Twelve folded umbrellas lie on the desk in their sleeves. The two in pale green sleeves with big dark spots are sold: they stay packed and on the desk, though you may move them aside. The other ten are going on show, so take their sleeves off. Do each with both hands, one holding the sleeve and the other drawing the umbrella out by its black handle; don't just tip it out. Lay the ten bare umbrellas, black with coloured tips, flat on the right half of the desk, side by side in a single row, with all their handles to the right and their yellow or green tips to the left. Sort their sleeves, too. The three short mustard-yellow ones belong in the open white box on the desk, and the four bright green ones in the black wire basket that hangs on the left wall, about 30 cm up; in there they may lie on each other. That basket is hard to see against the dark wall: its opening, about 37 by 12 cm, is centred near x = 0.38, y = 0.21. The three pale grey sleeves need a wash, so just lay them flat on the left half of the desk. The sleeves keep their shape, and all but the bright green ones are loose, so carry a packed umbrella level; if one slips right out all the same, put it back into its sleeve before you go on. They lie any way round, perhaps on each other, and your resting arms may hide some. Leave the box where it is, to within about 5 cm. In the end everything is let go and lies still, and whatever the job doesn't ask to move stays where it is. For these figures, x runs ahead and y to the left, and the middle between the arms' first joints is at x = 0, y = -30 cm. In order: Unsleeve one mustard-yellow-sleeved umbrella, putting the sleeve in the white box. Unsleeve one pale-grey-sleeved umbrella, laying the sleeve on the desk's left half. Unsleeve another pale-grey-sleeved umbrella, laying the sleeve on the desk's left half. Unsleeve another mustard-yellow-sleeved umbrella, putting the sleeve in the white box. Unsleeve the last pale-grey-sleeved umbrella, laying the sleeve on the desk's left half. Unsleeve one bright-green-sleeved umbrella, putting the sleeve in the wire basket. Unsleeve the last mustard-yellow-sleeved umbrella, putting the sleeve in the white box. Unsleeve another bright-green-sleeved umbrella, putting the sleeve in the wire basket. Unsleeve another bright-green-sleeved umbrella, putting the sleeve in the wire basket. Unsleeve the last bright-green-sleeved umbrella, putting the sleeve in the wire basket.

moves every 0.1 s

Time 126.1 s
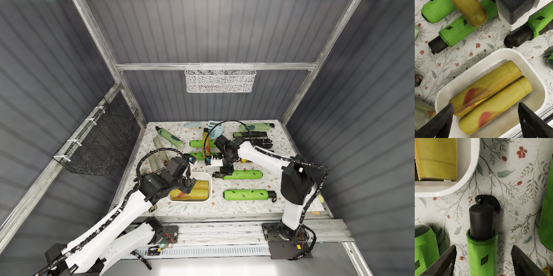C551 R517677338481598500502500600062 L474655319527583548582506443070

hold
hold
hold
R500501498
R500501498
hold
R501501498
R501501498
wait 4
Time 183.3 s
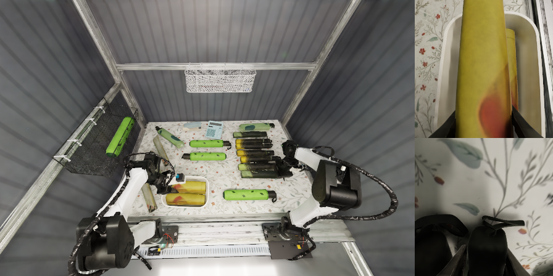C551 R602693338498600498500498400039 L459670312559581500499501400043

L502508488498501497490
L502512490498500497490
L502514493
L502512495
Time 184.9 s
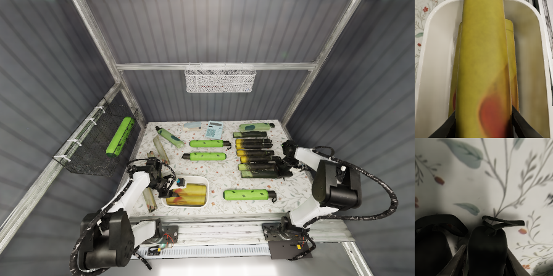C551 R602693338498600498500498400039 L459678310560580499498500400043

L501501497
hold
hold
hold
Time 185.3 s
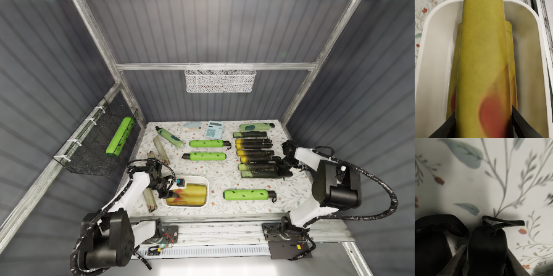C551 R602693338498600498500498400039 L460678309560580498498500400043

hold
R500500500500500500514 L500500500500500500514
R500500500500500500508 L500500500500500500512
R500500500500500500507 L500500500500500500511
R503502498
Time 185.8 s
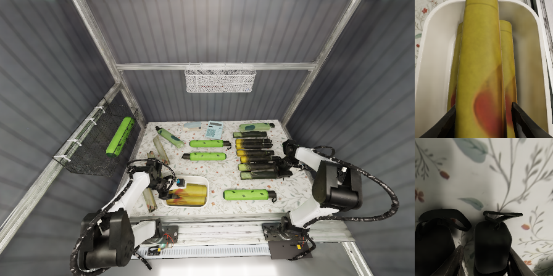C551 R601692339496600500500500400046 L460678309561580498498500400055

R503504497
R503504497
R503504497
R503495497 L498492500
R503486497 L496484500
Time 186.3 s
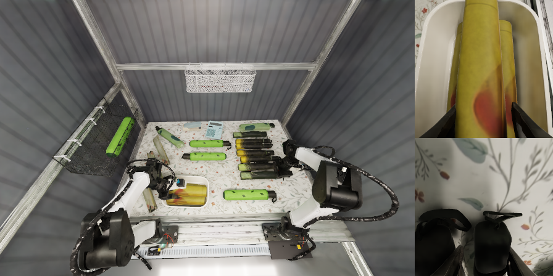C551 R601692339496600500500500400046 L459678309561580498498499400055

R499465498498497498500 L493464501
R495447498499495498500 L492446504
R489449499500489497500 L502452514501500501500
R482462495498484497500 L514467519499501502500
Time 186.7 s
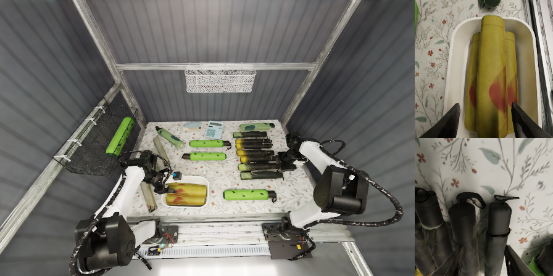C551 R600677342498600505505505400046 L458665314560580502498503400055

R478480489494482497500 L521484520496500503500
R479490489493481497500 L525495527495498503506
R482492493495481497500 L524501534498496504506
R483493496497481496500 L525504541501496505500
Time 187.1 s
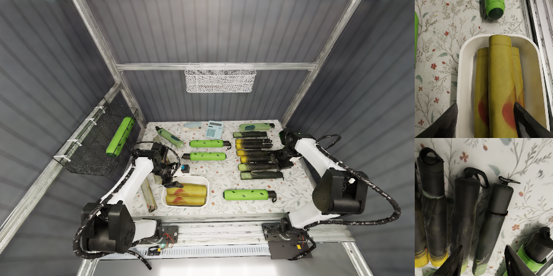C551 R593673341499600502523502403046 L467664320560580494495497400060

R489496497497486497500 L516503533502496505500
R488496498498486497500 L516503536503495506500
R487495500498484497500 L518503538504495506500
R483495501499481496500 L524505544504496506500
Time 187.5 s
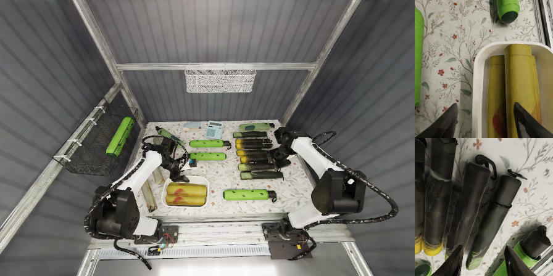C551 R588671342501600502536502407046 L474666328557582494496495400060

R487497500498485497500 L518503536504497505500
R488498499498486497505 L517503537504496505506
R488498500498485496505 L519503538505496505506
R483497502499482496500 L525504543504497506500
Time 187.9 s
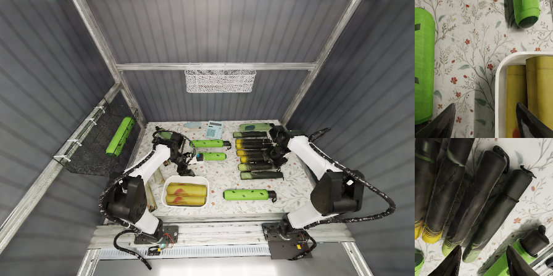C551 R583668343502600504549502413051 L480668337555583494497495400066

R487499501498486497500 L520503534504498505500
R488500501498485497500 L519503535504497505500
R488500501498484496500 L520503536504497505500
R483499502498481496500 L525505543504497505500
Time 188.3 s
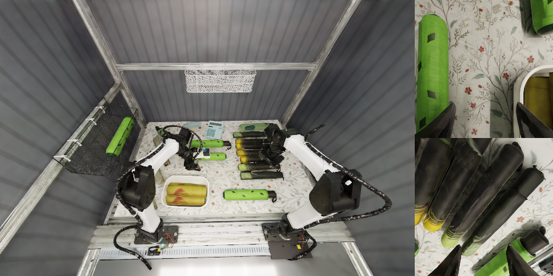C551 R578667344503600505561502421051 L487670346553585495497496400066

R487500501498486496500 L519505533504497505500
R488500502498486496500 L520505531503497505507
R488500501498485496500 L521504533503497505507
R485499502499483496500 L525504540504497505500
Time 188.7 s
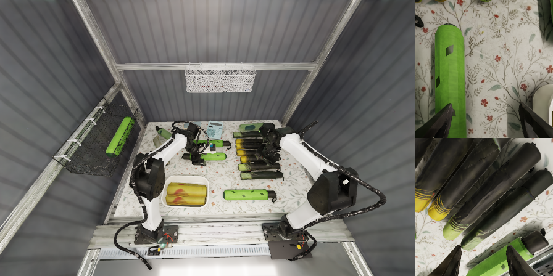C551 R573665345504600507571502430051 L494672355551586496497497400072

R488500502499485497500 L518505531503497505500
R490501501499487497500 L515506523501498505500
R492502502498488497500 L512504520501498505500
R491502502498489497500 L513503521502498505500
